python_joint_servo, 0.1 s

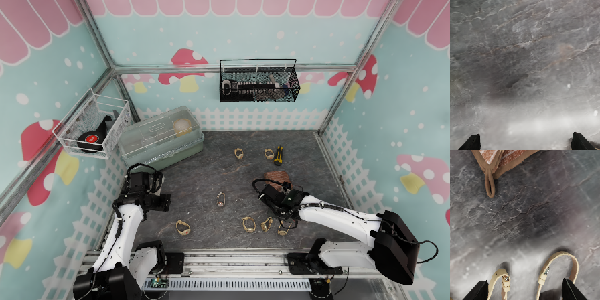R joints 48 73 42 -52 21 65, 185 -189 77, 33 -16 -93, -32 -95 4, 56. L joints 10 55 36 -46 7 15, 221 325 100, 42 -4 -91, -9 -100 0, 71. Camera -122 47 861, 64 0 -77, 0 -100 0
right.servo_j([0.833, 1.279, 0.733, -0.903, 0.361, 1.133])
right.gripper.move(0.056)
left.servo_j([0.179, 0.968, 0.626, -0.800, 0.129, 0.264])
left.gripper.move(0.071)

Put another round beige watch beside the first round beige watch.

right.servo_j([0.695, 1.470, 0.916, -0.664, 0.324, 0.698])
right.gripper.move(0.062)
left.gripper.move(0.072)
